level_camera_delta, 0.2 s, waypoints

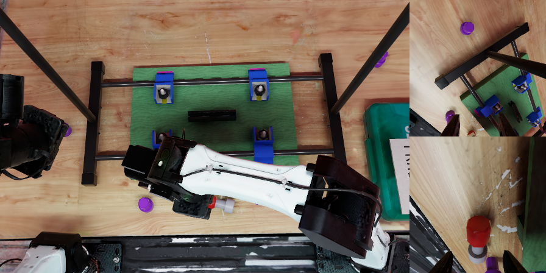R -26 784 131, 17 98 -4, 21 0 98, 54. L -287 634 214, 3 92 38, 43 -36 83, 37. Camera 846, -3 95 32, 100 3 0

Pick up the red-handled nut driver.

R499500500500500501499 L500500500500500500501
